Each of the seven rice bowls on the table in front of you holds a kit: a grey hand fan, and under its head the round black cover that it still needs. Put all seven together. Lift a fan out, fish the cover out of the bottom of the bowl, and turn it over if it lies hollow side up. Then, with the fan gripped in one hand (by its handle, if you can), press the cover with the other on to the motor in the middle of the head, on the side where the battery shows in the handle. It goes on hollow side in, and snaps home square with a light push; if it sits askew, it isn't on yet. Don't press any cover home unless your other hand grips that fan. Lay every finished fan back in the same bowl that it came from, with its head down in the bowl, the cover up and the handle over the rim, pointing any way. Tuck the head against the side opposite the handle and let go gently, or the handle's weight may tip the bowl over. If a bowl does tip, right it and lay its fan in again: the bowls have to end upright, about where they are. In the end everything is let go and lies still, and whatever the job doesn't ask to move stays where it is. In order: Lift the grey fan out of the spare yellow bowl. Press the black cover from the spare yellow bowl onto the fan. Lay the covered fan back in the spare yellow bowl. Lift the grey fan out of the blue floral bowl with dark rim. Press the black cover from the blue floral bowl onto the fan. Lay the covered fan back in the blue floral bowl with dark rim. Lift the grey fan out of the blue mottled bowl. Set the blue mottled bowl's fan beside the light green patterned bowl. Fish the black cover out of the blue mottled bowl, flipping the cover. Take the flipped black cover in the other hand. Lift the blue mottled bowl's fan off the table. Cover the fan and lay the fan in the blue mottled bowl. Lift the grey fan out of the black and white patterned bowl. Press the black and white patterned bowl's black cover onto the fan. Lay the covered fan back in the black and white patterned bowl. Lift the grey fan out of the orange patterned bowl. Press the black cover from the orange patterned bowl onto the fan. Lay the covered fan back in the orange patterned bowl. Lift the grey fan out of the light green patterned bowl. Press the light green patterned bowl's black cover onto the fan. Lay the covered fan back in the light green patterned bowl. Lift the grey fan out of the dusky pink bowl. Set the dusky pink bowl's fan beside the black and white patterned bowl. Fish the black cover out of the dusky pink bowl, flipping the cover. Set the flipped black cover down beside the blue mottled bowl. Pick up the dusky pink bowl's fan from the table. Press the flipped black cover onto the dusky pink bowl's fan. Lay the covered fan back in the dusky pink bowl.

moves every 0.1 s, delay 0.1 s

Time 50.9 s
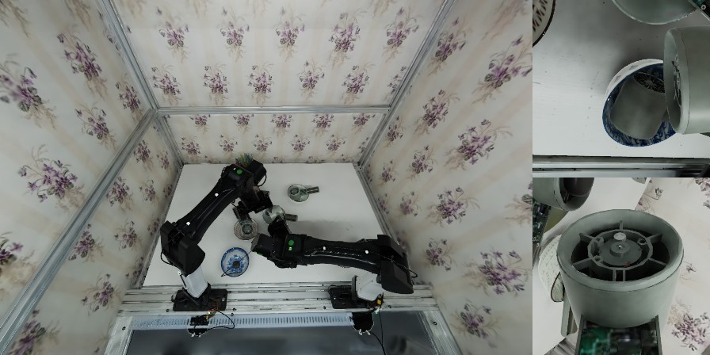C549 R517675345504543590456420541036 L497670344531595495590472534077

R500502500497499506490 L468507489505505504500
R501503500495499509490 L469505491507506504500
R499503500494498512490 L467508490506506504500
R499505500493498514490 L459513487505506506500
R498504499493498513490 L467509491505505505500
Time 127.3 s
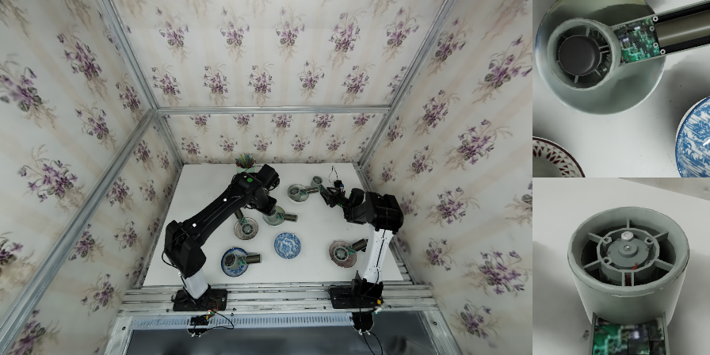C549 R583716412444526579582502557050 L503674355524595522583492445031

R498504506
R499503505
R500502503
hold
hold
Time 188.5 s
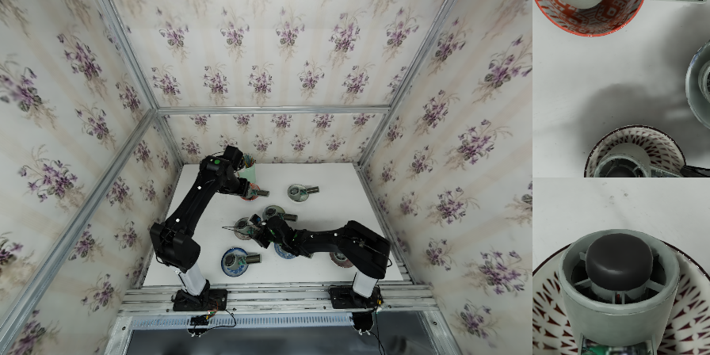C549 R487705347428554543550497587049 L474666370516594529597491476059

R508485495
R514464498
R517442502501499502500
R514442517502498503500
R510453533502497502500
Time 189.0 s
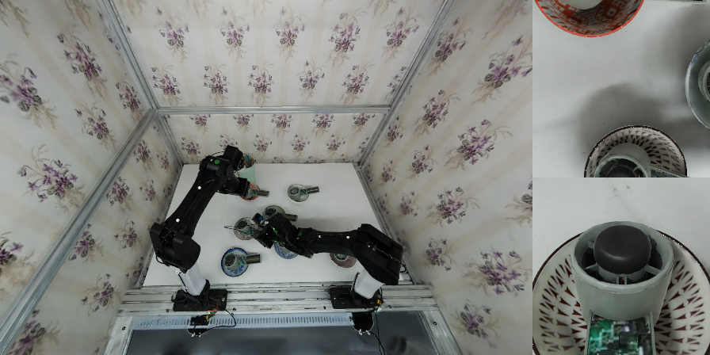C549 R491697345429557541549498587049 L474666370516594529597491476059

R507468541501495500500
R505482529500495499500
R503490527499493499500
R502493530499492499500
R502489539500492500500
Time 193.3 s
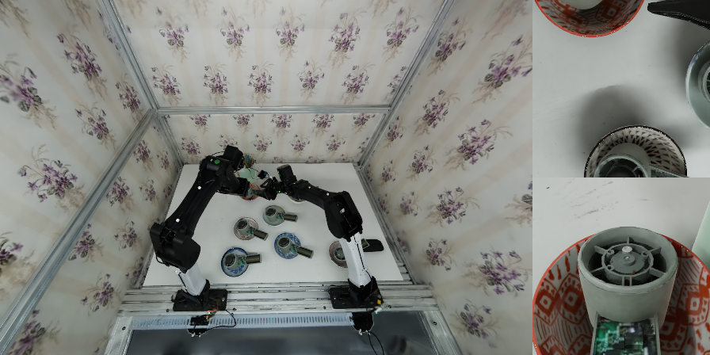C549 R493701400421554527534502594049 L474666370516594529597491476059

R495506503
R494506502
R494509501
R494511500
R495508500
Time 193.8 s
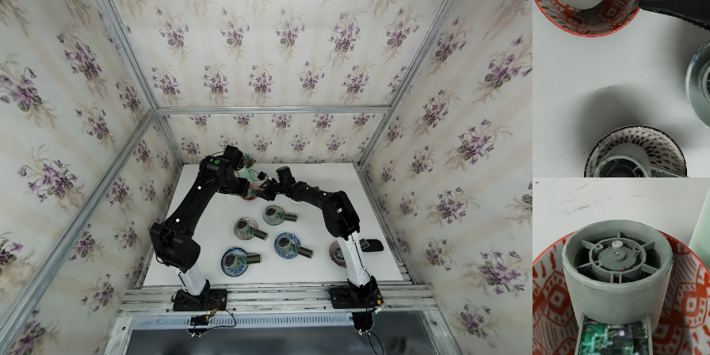C549 R492703401421554529534500594049 L474666370516594529597491476059

R495506500
R494505500
R495504500
R495503500
R496502499
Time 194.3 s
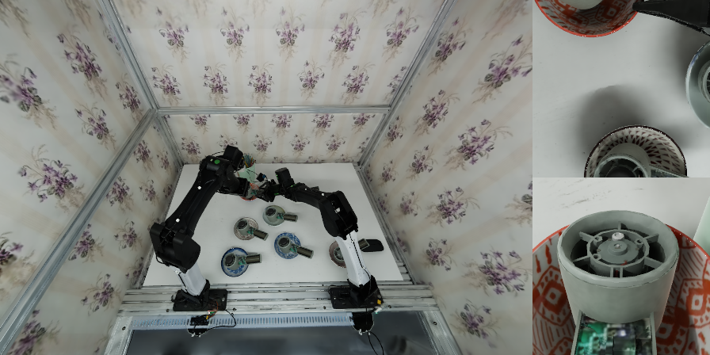C549 R491706401421554529534500594049 L474666370516594529597491476059

R497501499
R497501499
R497501499
R498501499
hold
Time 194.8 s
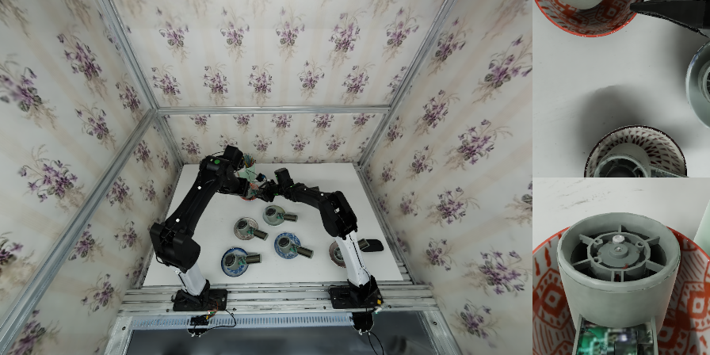C549 R490706401421554529534499594049 L474666370516594529597491476059

hold
hold
hold
hold
R500500500499500500460
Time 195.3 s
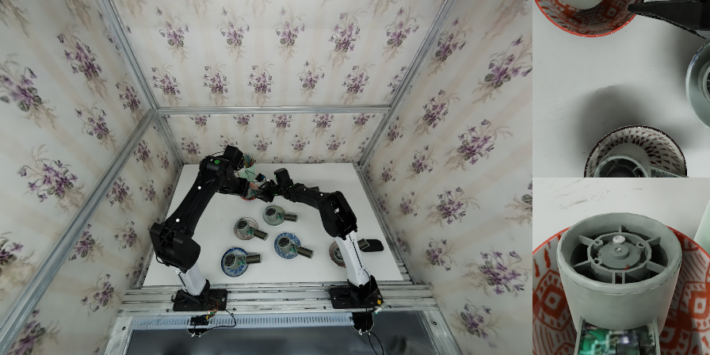C549 R490706401421554530535500594049 L474666370516594529597491476059

R500500500499500500460
R500500500500500500465
R500500499500500500465
R500500499500500500465
R500500499
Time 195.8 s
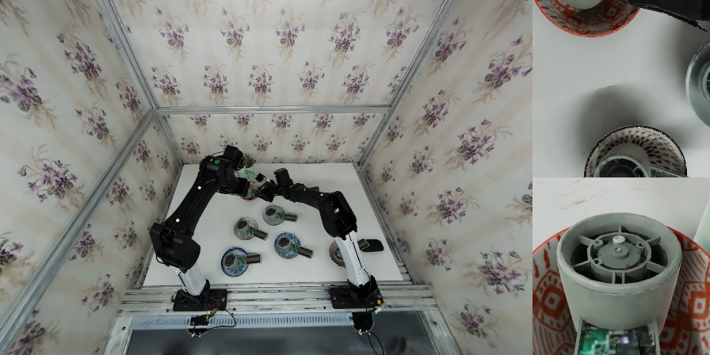C549 R490706401421554530535500594036 L474666370516594529597491476059

R501500499
R505492498
R510484496
R513470494
R516457493
R516446493
R518440486505501502490
R519438479509501503490
R519441473511502503490
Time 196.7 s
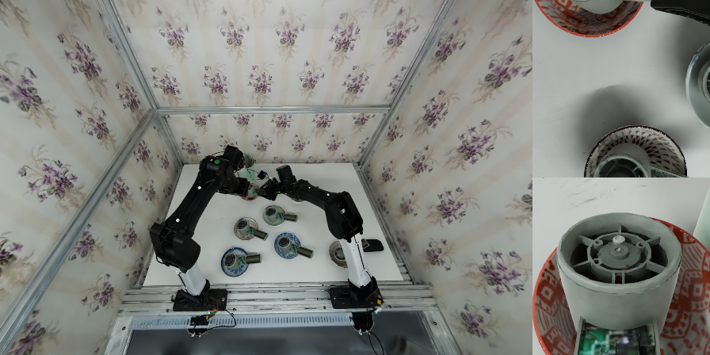C549 R494699397423558528537503593036 L474666370516594529597491476059

R519452470513503503490
R517462467515503503490
R515470463516503503490
R508471475515502503490
R508467477517503504490
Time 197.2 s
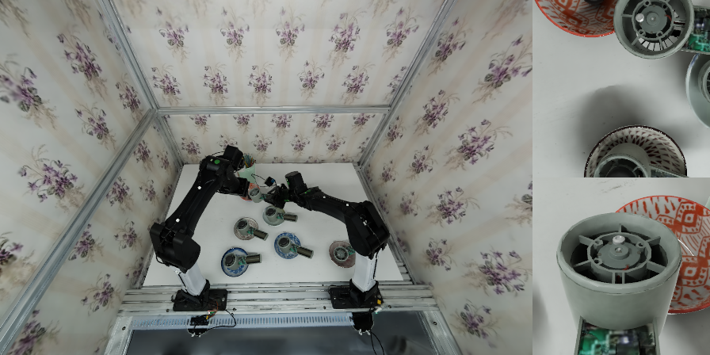C549 R503692384426557534540496592036 L474666370516594529597491476059

R510464477518504505490
R515467468518504505490
R510466478516503505490
R510466479517504506490 L500505505500502500488
R512468477518505506490 L500510509500504501488
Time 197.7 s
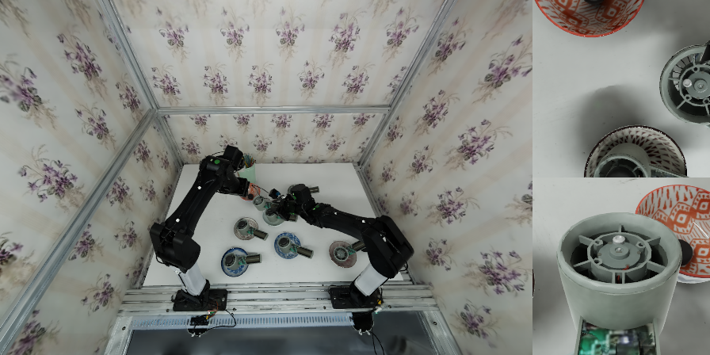C549 R508689369428554543542485589036 L474666370516594529597491476057

R515473471517505505490 L501513512499505501493
R514472473516504505490 L502523523499509502500
R513471479516505506490 L502530531499512503500
R513475482515505506490 L502531535500513503500
R512479485513505506490 L503531537500515502500
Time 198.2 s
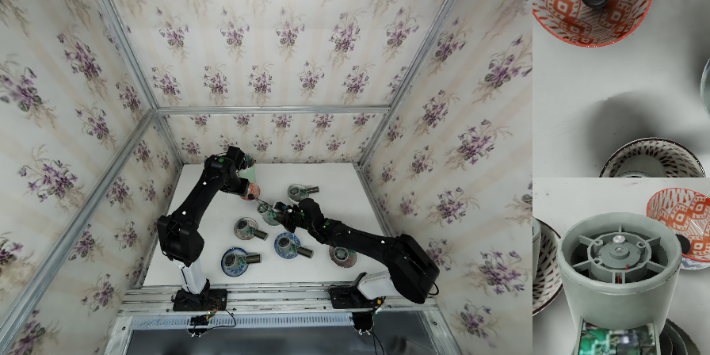C549 R514686356429548551544475586036 L474673375514596525595495469048

R512481489512504506490 L505529538501516502500
R511482491511504506490 L505530539501517502500
R508481496510503506490 L504522528501513501500
R505480497509503506490 L503523526500513501500
R504480498509502507490 L503524527500514501500
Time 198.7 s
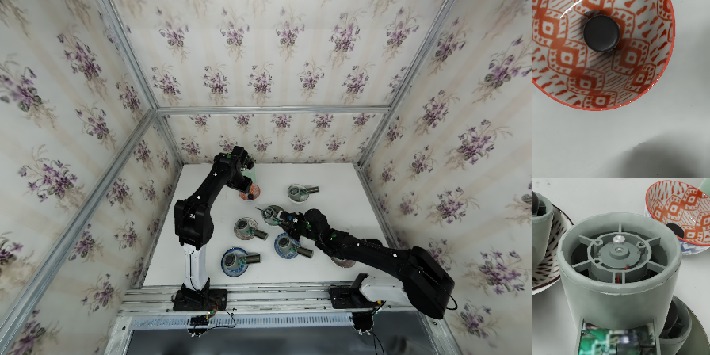C549 R518687350431546556547470583036 L475684387513597521589498455048

R504482497508502507490 L503525528500513500500
R503482498507502506490 L503530524498512500500
R501480501507501506490 L502528519498510500500
R500479502507501506490 L503523518499508500500
R500480502507501506490 L503516513500506499500
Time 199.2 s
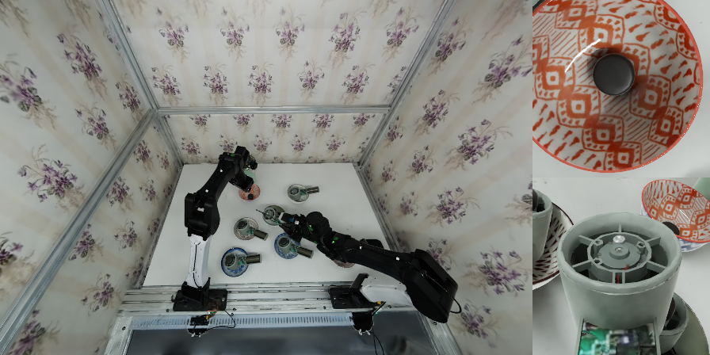C549 R519687349431544558548468582036 L476693396512597519582501442048

R500480502507501506490 L502515510500504498500
R500480502507501506490 L502515508500503498500
R499483502506501505490 L502516508
R499489501504500504490 L502519507
R499496500 L502520505498501498500
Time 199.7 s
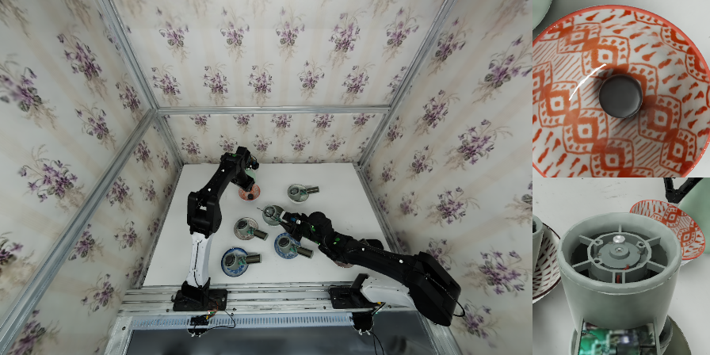C549 R519683350430538560550466580036 L477696399513597520579502439048

L502519504
L502520504498501498500
L502521502497501499500
L501520501496501499500
L501518499496501499500
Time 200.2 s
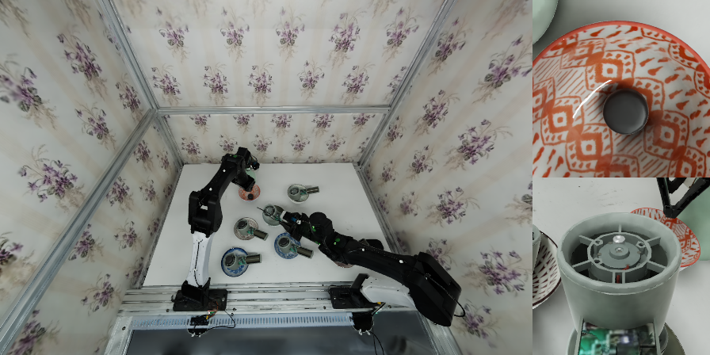C549 R519682350429536561551466579036 L477698401513597521579502439048

L501515499497501499500
L501512499497501498500
L501512499498501498500
L501511499497501499500
L500509499
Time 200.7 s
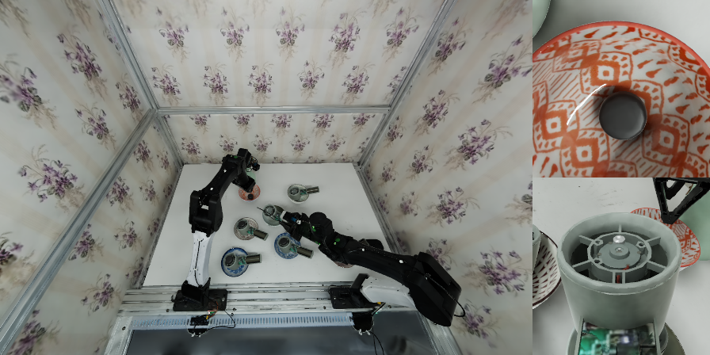C549 R519682350429536561551466579036 L478700401514597520579501439048

L499504500
L499499501
L499495501
L500495501
L500495500
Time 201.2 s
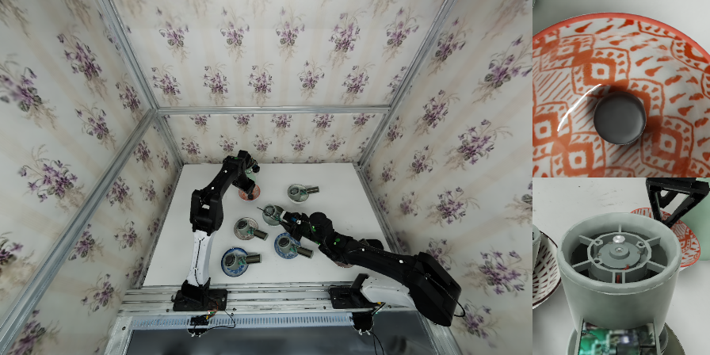C549 R519682350429536561551466579036 L477703401514598517579499438048

L500496500
L500497499
L500497499
L500497499
L500497500
L500497500
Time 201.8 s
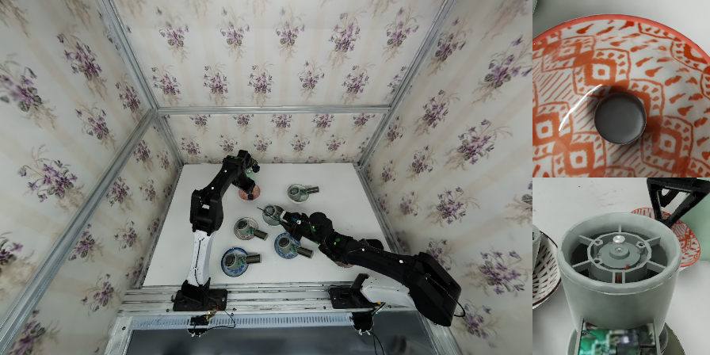C549 R519682350429536561551466579036 L478703401514598517579499438048

L502507502
L503518503
L504529505
L506537506
L506536506
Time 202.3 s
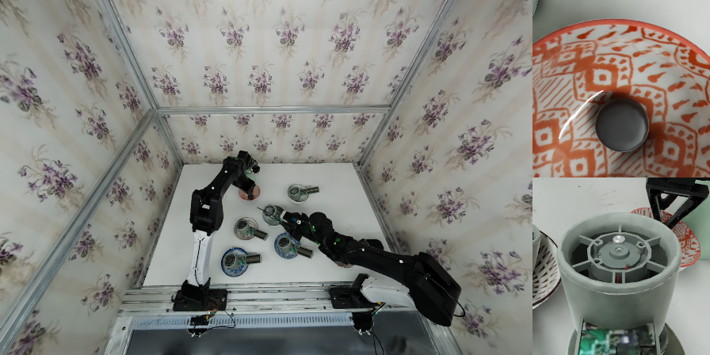C549 R519682350429536561551466579036 L478705401514597518579500438048

L507535506
L506533505
L506529504
L506528503
L505526502
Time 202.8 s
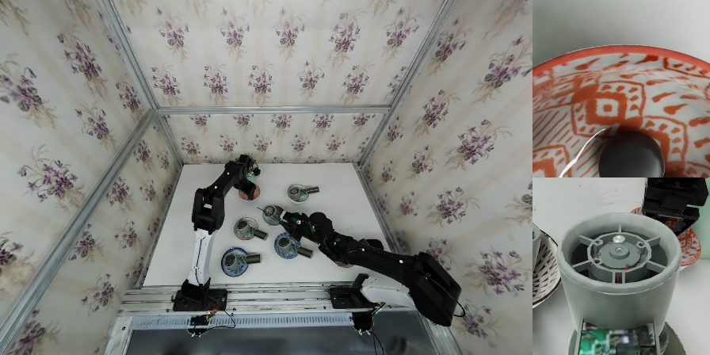C549 R519682350429536561551466579036 L478713404515597519579500438048

L505526501
L504523499
L504523499
L504523499
L504524499
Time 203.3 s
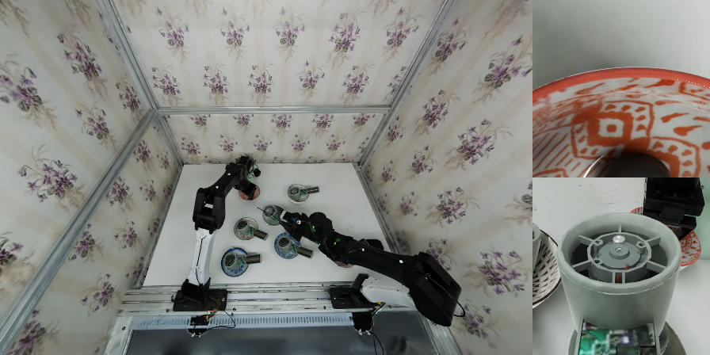C549 R519682350429536561551466579036 L479716405515597519579500438048

L503522498499499500490
L503519497499499500490
L503516497498499500495
L503513497
L503513497
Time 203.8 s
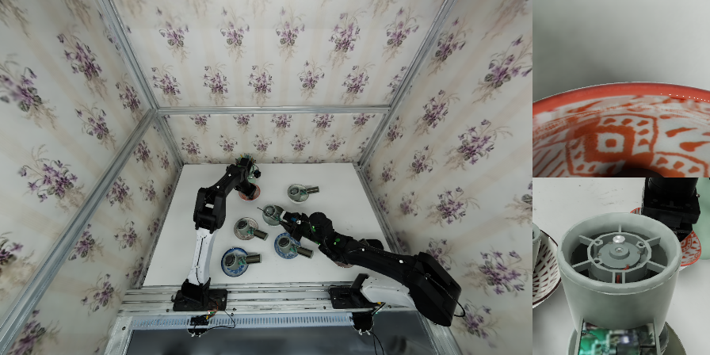C549 R519682350429536561551466579036 L479718405515597519579500438039

L502513497
L502512496
L501512496
L501511495
L500512495498500502500
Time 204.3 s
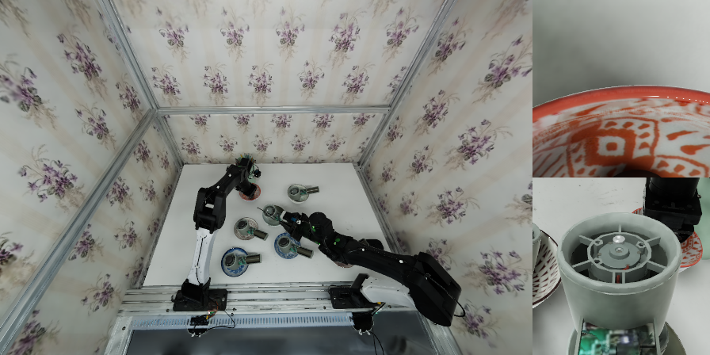C549 R519682350429536561551466579036 L480718406516597520579500439039

L500512495498501502500
L500512494497501502500
L499512494497501502500
L499512494497501502500
L499512493497501502500
L499512493497501502500
L499512493497501502500
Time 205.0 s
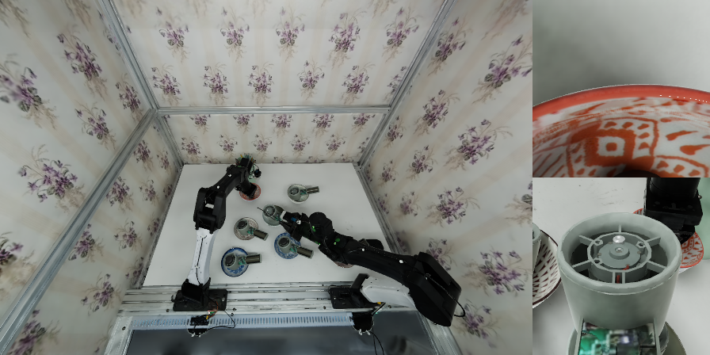C549 R519682350429536561551466579036 L480718406516596521580500439039

L499512493497501502500
L499512493496501502500
L498504492496501502500
L496497491496501502500
L494484488496501502508
L493471485496501502508
L492463485497501502505
L493452491
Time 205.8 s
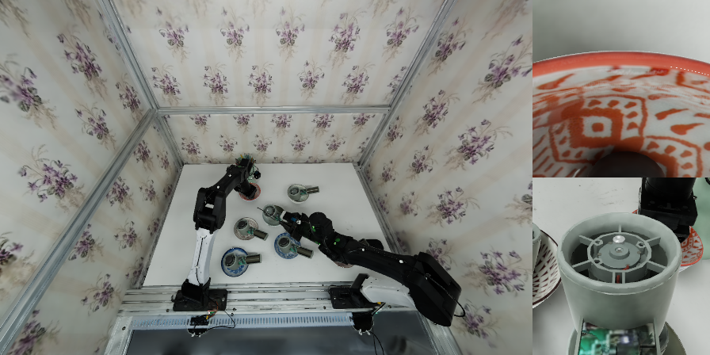C549 R519682350429536561551466579036 L479719403515598516580498439046

L494450495503501500500
L495450497505501500500
L497457499505501500500
L497464500505501500500
L498469502505501500500
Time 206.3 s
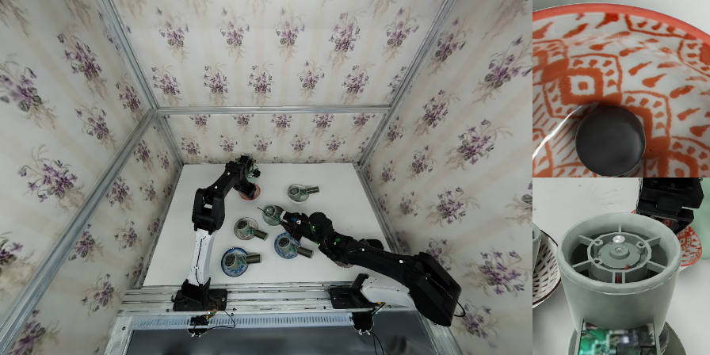C549 R519682350429536561551466579036 L478713400514598514580497439046

L497470501505501500500
L498470502505501500500
L498470502505501500500
L498472503505501499500
L498480503504501500500
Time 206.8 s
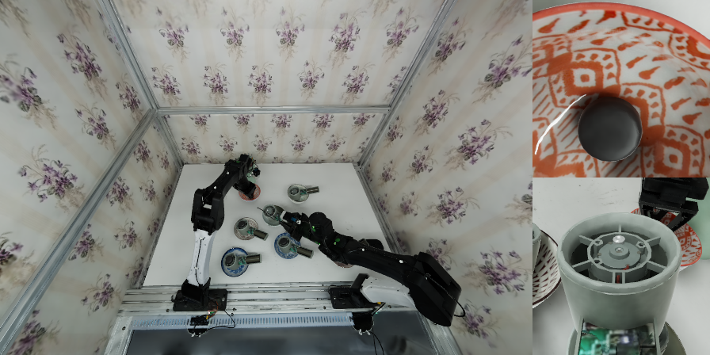C549 R519682350429536561551466579036 L478709400514598515579498439046

L498492501
L498502500
L498507499
L498507500
L499506500
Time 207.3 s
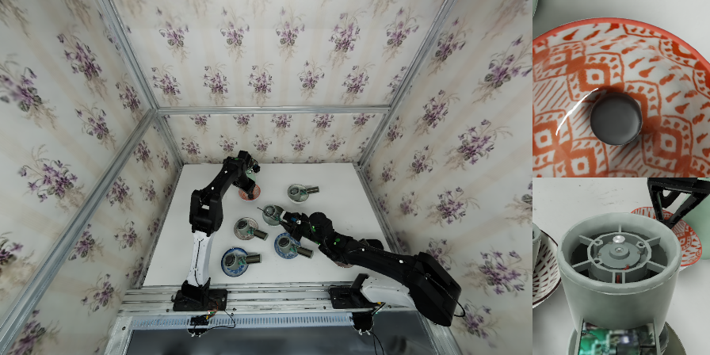C549 R519682350429536561551466579036 L478703401515597519579500438046

L499506500
L499506500
L499506500
L499506500
L499506500
L499506500
L500512502501500498500
L501520504504500496500
L504527506504500496500
L508519511506500496500
L512505518508501495500
L512507516506501496500
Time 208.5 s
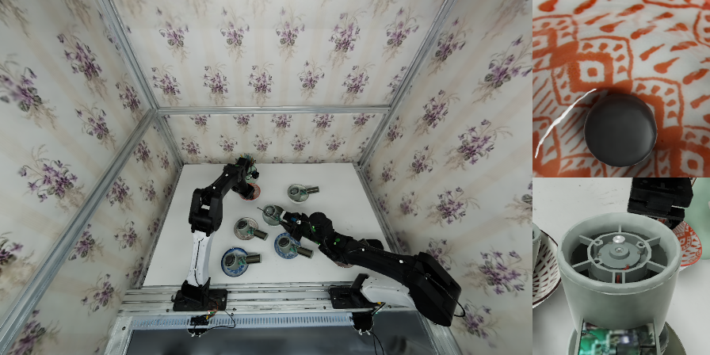C549 R519682350429536561551466579036 L477714400514597518579500439046

L511513510503501497500
L510516506501501497500
L510514504
L510512503
L511511503
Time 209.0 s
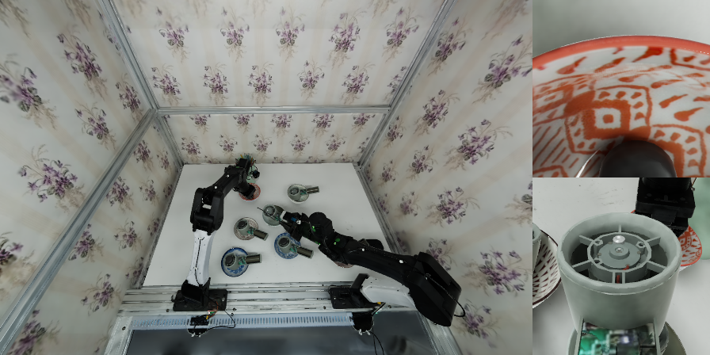C549 R519682350429536561551466579036 L478717404515596522579501439046

L510509501
L510511500
L509512500
L509512499
L508510498499501498492
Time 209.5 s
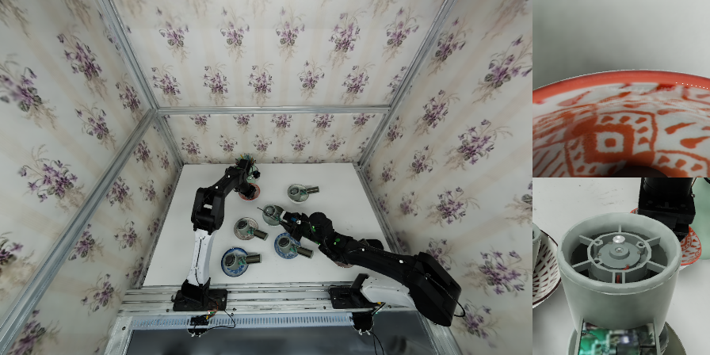C549 R519682350429536561551466579036 L479719405516596523579501439046

L508508498499501498492
L507506498499500498495
L507506497
L507506497
L506506497
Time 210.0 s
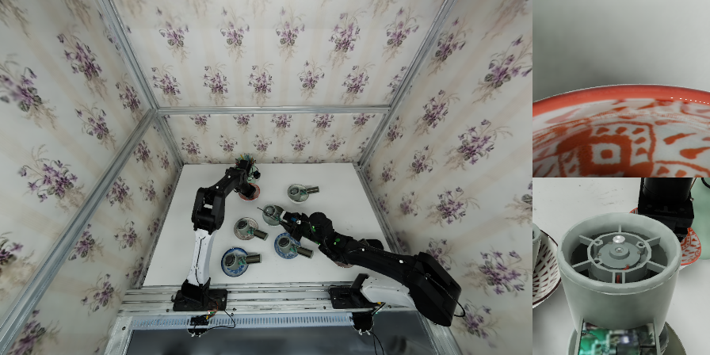C549 R519682350429536561551466579036 L479720406517596523579501439039

L504504498
L503503498
L502503498
L501503498
L500503499
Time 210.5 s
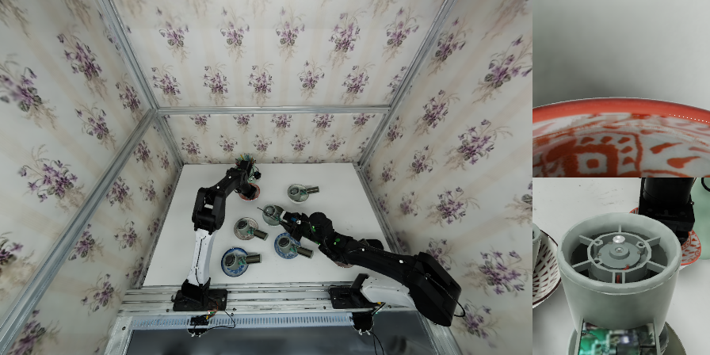C549 R519682350429536561551466579036 L480721405518596523579500439039

L500503499
L500502499
L500502499
L500502499
L500502499
L500502499
L500502498
L500502499
R500500500497501501490 L500502499499501501461
R500501499495501503490 L500502499499501501461
R499501497491501506490 L499501499499500501470
R498500496487501509490 L498501499500500501470
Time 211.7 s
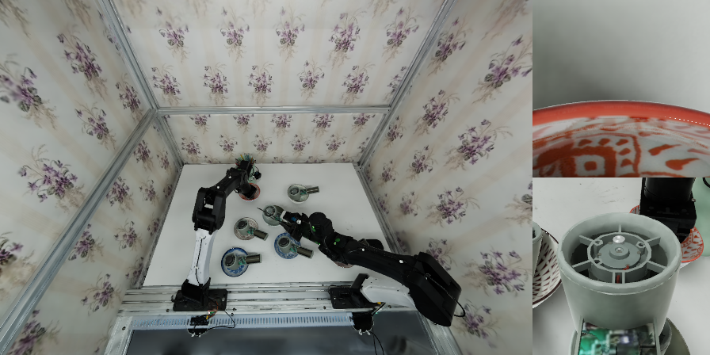C549 R519683350429537560552469580036 L480721405518596523579499439031

R498500496486502510490 L497492498500500501470
R498500496485502510490 L497482497
R499499498488502508490 L496468495
R499498499490501507490 L495453494
R499497499493501506490 L495442496
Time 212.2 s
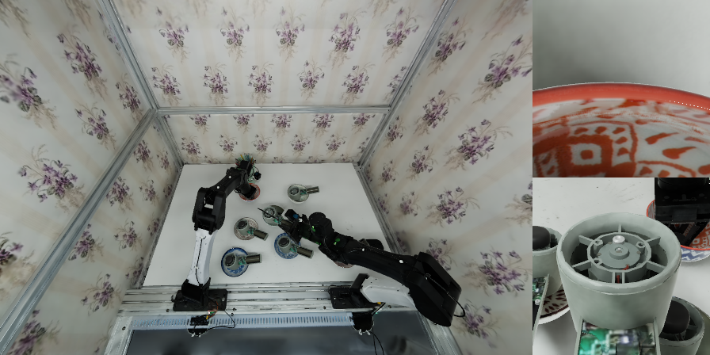C549 R518684348427539556555486582036 L480720403517597519579498439031

R499496500495501505490 L499431497505500499490
R499496500496501504490 L501423495507500499490
R500496501497500503490 L502417491508500498490
R500497501498500502490 L502426494508500498490
R500496501 L501437497509500498490
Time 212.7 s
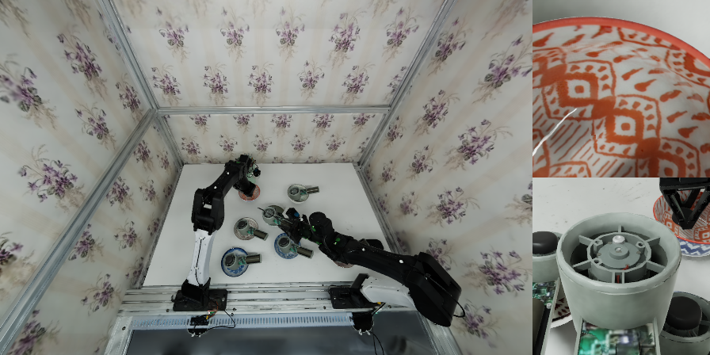C549 R518684347426539554556493582036 L479709400516598515579496439031

R500496501 L504439493508499497490
R500496502 L507435485508498497490
R500496502 L510424482509498497490
R499496502 L509427488511498496490
R499496501 L505436494511498497490
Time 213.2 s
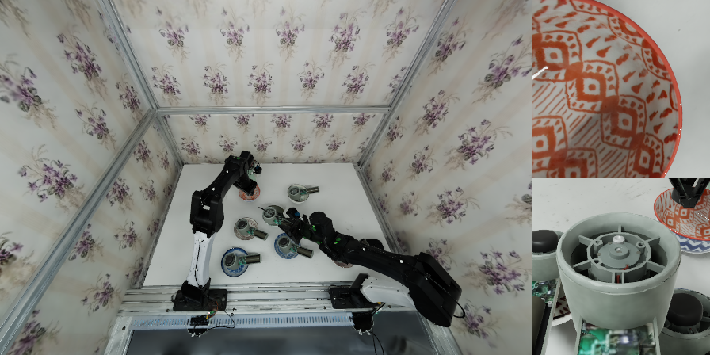C549 R518684347425540553556495582036 L482699395516598513579495439031

R499496501 L504440489510498497490
R499497501 L505439482509497496490
L509430476510497496490
L508433480511498496490
L510435476510498495490
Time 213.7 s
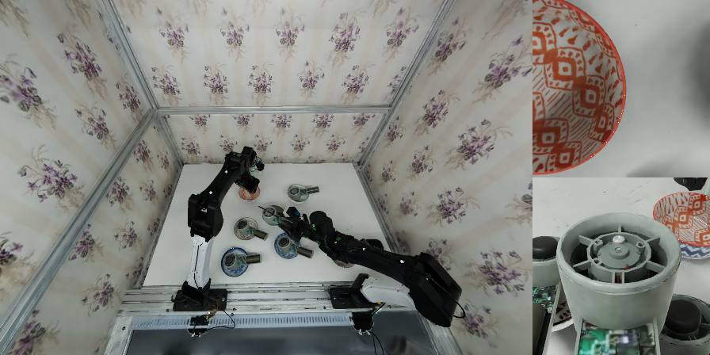C549 R518683347425539554556495582036 L485688389518597515580495440031

L509439474510497495490
L510438470510496495490
L506443475510496495490
L506446472510496495490
L507451469509496495490
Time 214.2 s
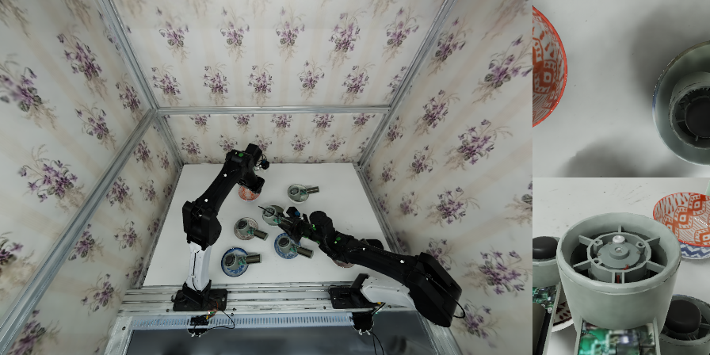C549 R518683347425539554556495582036 L491677381521596518580494440031

L509451464508496495490
L505453473509496496490
L506457471508495496490
L506462467507495497490
L505465465506494497490
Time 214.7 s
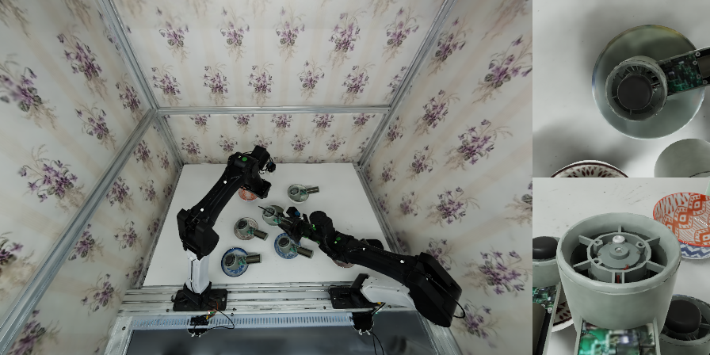C549 R518683347425539554556495582036 L499669369524595518580491440031

L506473464505494497490
L506481467505495497490
L502484477505495497490
L501488491508495497490
L501488501510495495490
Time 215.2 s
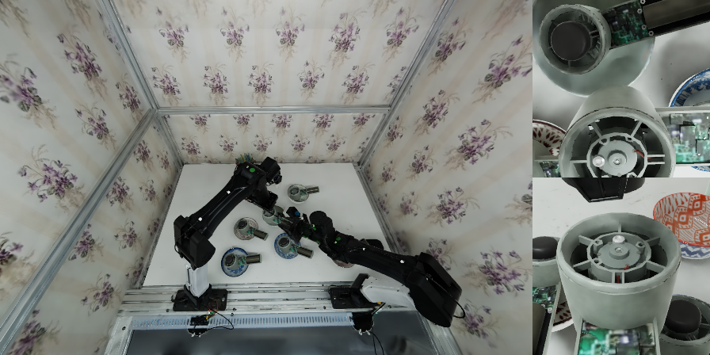C549 R518683347425539554556495582036 L504671354521597512581490442031

L500487503511496495490
L501484505512497494490
L501480507513497494490
L500479507512498494490
L501478508512498494490
